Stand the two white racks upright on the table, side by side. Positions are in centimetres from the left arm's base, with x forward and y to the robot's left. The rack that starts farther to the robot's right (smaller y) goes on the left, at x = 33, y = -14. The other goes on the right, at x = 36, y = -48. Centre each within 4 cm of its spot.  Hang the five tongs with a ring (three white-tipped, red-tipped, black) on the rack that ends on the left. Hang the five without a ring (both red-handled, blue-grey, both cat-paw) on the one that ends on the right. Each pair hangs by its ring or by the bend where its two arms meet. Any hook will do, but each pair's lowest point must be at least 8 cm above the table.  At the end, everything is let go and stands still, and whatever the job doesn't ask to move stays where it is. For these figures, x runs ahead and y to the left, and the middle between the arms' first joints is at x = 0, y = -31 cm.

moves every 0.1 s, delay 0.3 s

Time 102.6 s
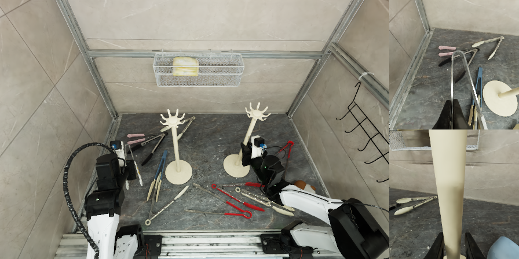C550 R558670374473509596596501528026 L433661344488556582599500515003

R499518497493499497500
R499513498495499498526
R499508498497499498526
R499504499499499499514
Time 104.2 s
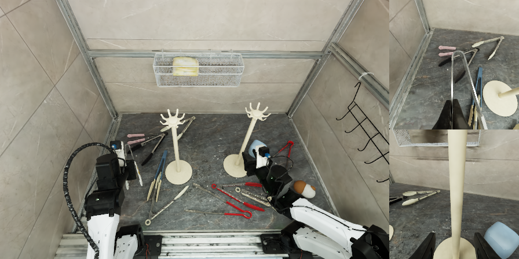C550 R560671362470512595595500530049 L433661344488556582599500515003

R503503499
R502500500
R502499500
R502499500
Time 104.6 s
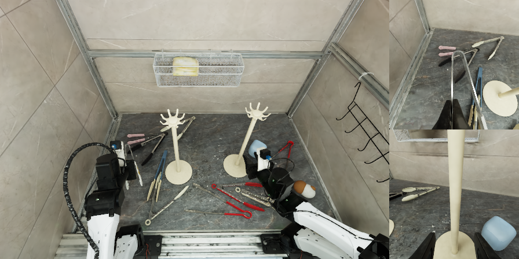C550 R561673360471516594596499529049 L433661344488556582599500515003

R502499500
R501498500
hold
hold
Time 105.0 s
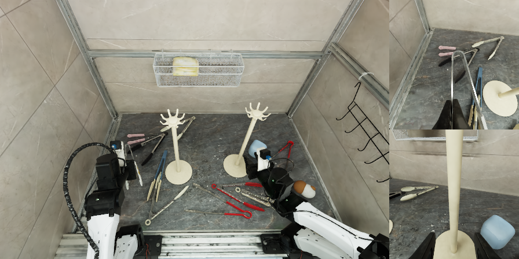C550 R562673360472516595596499528049 L433661344488556582599500515003

hold
R511505502496504500475 L512495499500504500498
R522510504493509501475 L524490498500508500498
R539517513486517503487 L546481494499515501498
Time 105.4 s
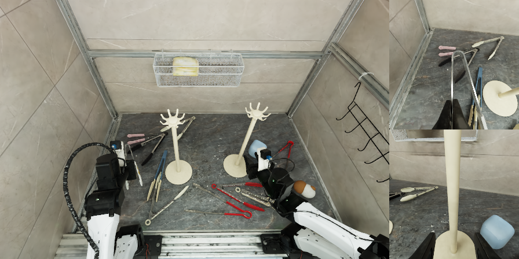C550 R562673360472516595596500528049 L433661344488556582599500515003

R552521521480523504500 L559476489499519501498
R558522532474528506500 L568474484498522501498
R558522538472530507500 L568477481496521501498
R558527540470531509500 L567477482496519503498
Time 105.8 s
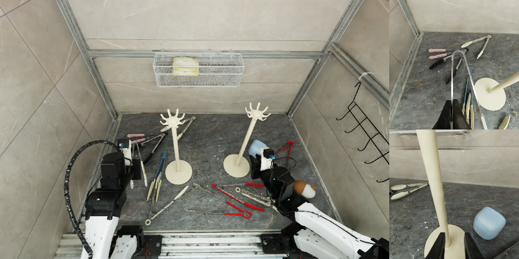C550 R569677361482524595598503518025 L444656344500555584600501500003

R560533538469531510500 L567476486496516504498
R563534535470532510500 L565473493498511505498
R565534533471533511500 L564470499500507505498
R568537530471534511500 L563468506503502504498
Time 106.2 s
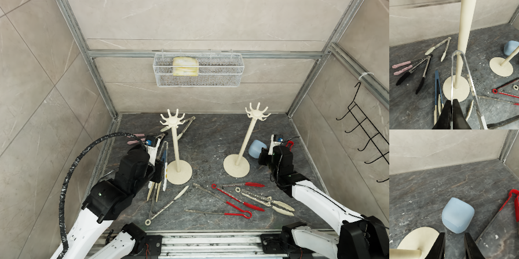C550 R588684375509550586598509484025 L472645338528555579594501466003

R570539527471535511500 L563465511505499503498
R565538521474532510500 L562463516507496501498
R559537515476529509500 L562459519510495500498
R543531504481522507500 L561459521512494499498
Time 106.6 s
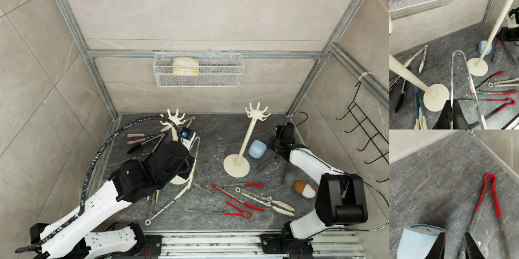C550 R609693390529573562585510449025 L499635338538557573587504451003

R531525498484517505500 L562460521513494498498
R517516491489510503500 L560463519513494497498
R509509491492506502500 L559465517514494497498
R505506492494503501500 L548482520512495499498
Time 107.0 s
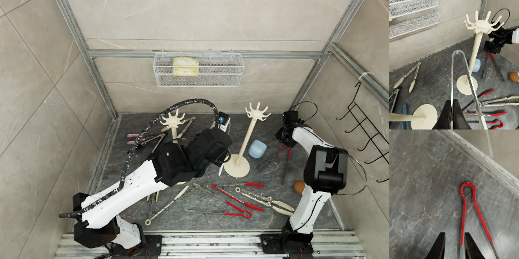C550 R627703400536586537567504426025 L524620343540548578587506451003

R505504495496502500500 L538498524509496501498
R506504498497502500500 L523512525505496503498
R506505498497502499500 L518512524504497502498
R506504498497501499500 L508506519503497501498
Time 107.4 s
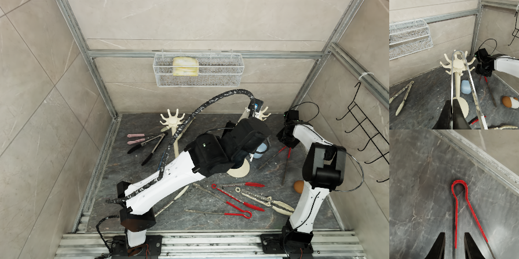C550 R628705398536588530563501422025 L544610349541536584589506454003

R504503498 L503501512503498500498
R502501499 L502499506
L502499504
L501502503
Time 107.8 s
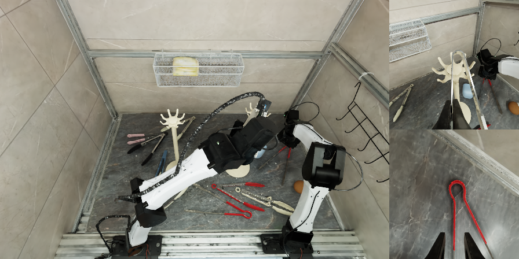C550 R629706398536589528562500421025 L549614355539535585589509456003

L501502503
L500503503
L500503503
L500504503
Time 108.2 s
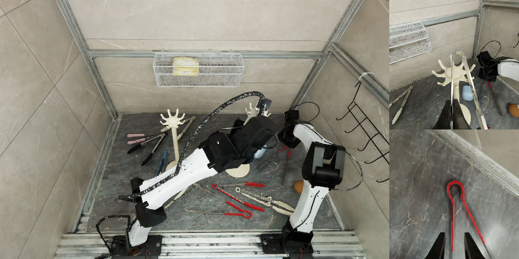C550 R630705397537589527561499421025 L550613355539533586589508456003

L500505502
L501505502
L501504501
L501503500
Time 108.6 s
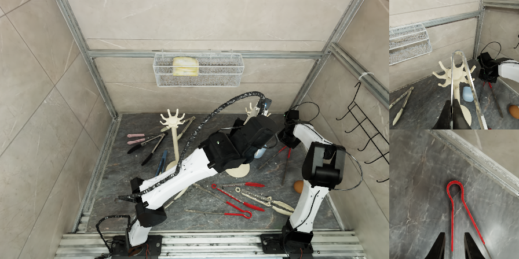C550 R630706397537589527561499421025 L550613355539532586589509456003

hold
hold
hold
L499506502498499501498
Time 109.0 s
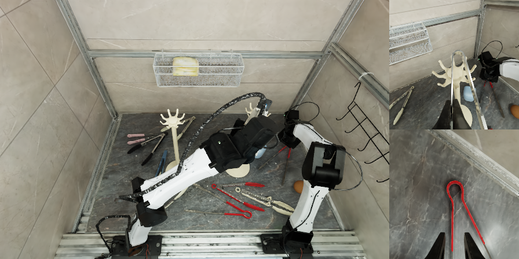C550 R630706397537589527561499421025 L550614356538533586590510457003

L499512505497497502498
L499518508496496503498
L498521508495496503498
L497518506495496502498
L497516504496496502498
L498514501497497501498
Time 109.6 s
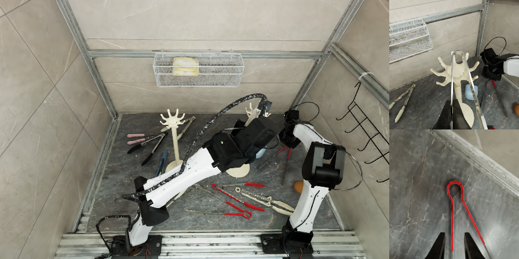C550 R630706397537589527561499421025 L551618358535536586590512458003

L498514500498498501498
L498513499499499499498
L497505498502500496498
L494498496503501494498
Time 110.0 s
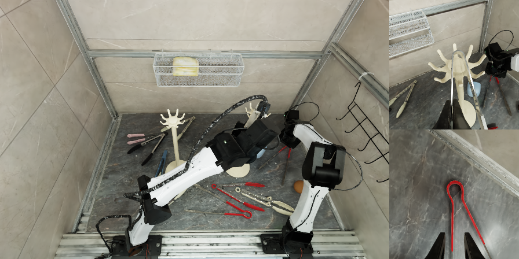C550 R630706397537589527561499421025 L551623359532539586591513460003

L495499496504501495498
L496501497505502496498
L497502497505502497498
L497503496506502497498
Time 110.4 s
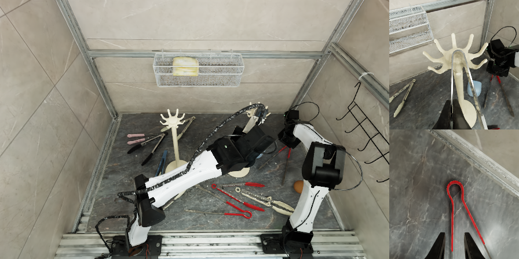C550 R630706397537589527561499421025 L550627359532537587591512461003

L498504496506502498498
L498505496506503498498
L498506496506503498498
L498507497507502499498
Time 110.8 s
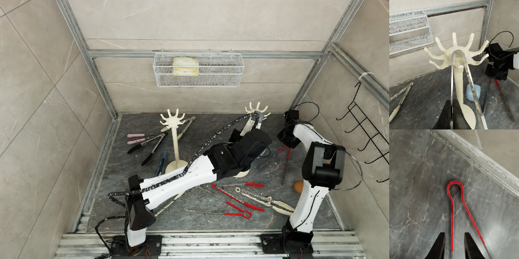C550 R630706397537589527561499421025 L550629359535531589591509461003

L498507498507502499498
L500505500510502498498
L500505502512502498498
L501504504513501498498
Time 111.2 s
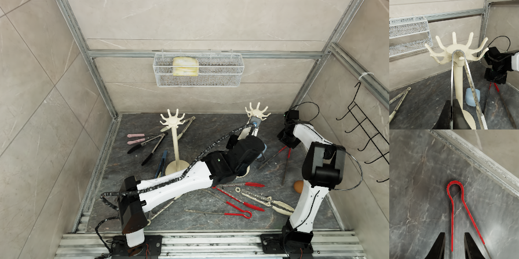C550 R630706397537589527561499421025 L550631359538523590591508460003

L501499505514501497498
L501499506514501497498
L502499506515501496498
L503498507516501495498
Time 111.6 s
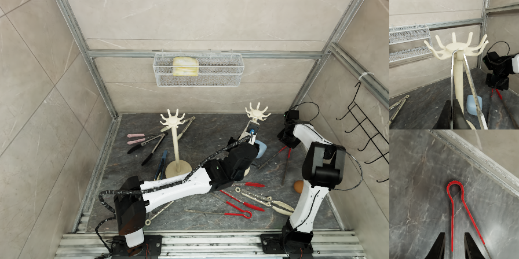C550 R630706397537589527561499421025 L550633359539512591591509460003

L504498509517501494498
L504498509517501494498
L503497509517501494498
L502497506515501495498
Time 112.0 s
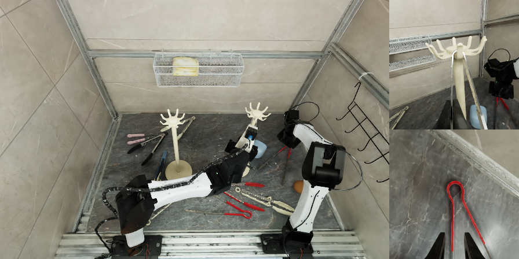C550 R630706398537589527561499421025 L551635361539496592592511462003

L502496505513501496498
L501496503509502498498
L500495502505502499498
L500495501503502500498
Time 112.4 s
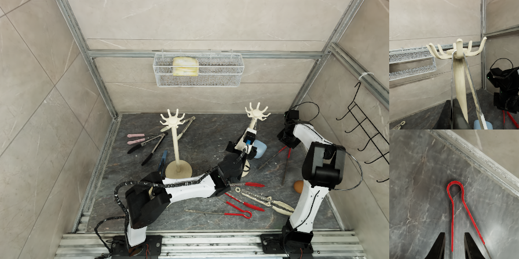C550 R630706398537589527561499421025 L551636364538480590593511464003

L500496501
L501497500
L501497500
L501498500
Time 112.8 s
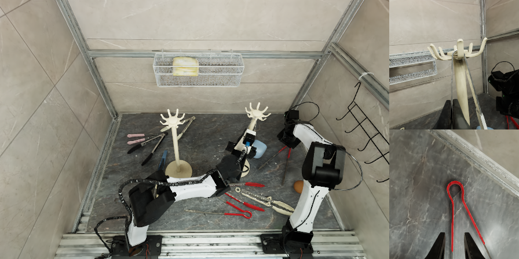C550 R630706398537589527561499421025 L551635364537476589593512465003

L501498500
L501498499
L501499499
hold
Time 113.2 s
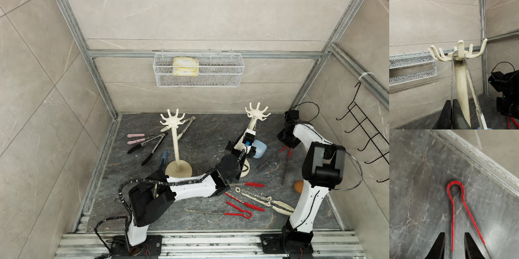C550 R630706398537589527561499421025 L551635365538475589593513464003

hold
hold
hold
L501500499500500500514
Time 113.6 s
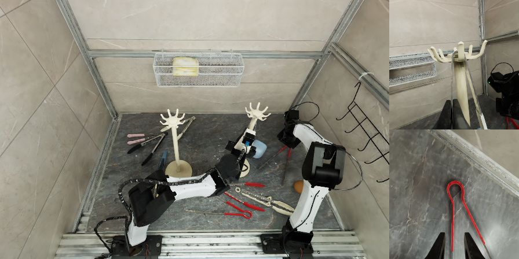C550 R630706398537589527561499421025 L551635365539474589592512463003

L501500499500500500506
L500501499
hold
L500501499500500500505
L500501500500500500505
hold
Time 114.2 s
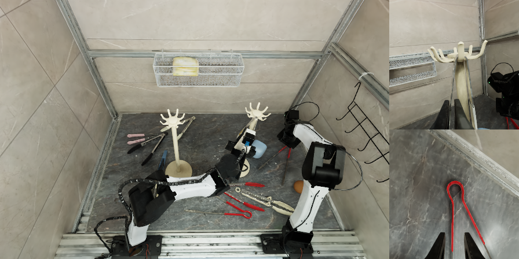C550 R630706398537589527561499421025 L551635365539474589592512463007

hold
L497501493
L495501486
L491500478
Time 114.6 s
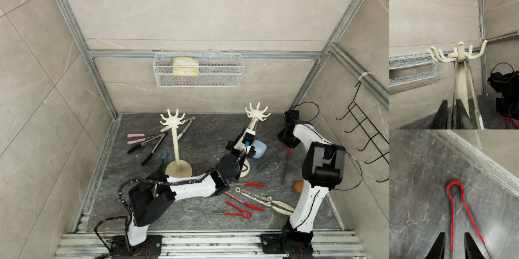C550 R630706398537589527561499421025 L551635365539474589592512463011

L487492471
L485484472502499496500
L485482477502499495500
L488485487501498495500
